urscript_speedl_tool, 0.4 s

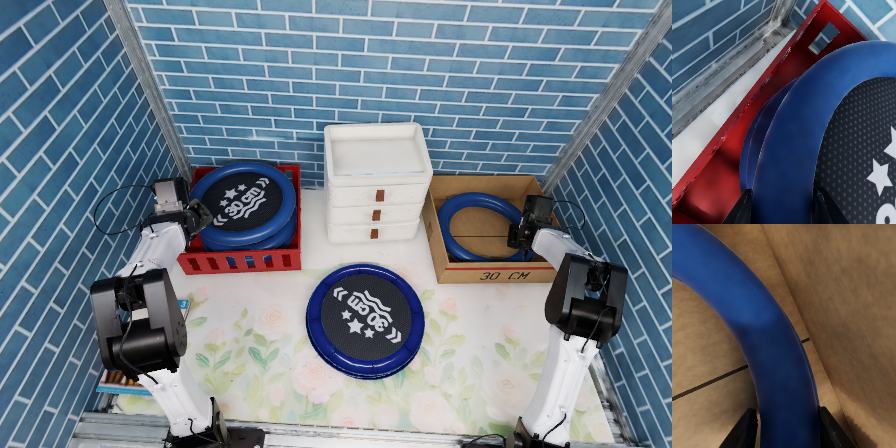R 587 837 608, 47 75 47, 87 -32 -37, 35. L -345 729 579, -14 72 68, 76 -36 54, 35. Camera 885, 2 79 62, 100 -3 0

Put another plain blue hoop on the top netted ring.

speedl(in_tool([0.023, 0.014, -0.024, 0.00, -0.01, 0.00]), a=5) # right
rq_move(186) # right
speedl(in_tool([0.000, 0.000, 0.000, 0.00, 0.00, 0.01]), a=5) # left
rq_move(255) # left
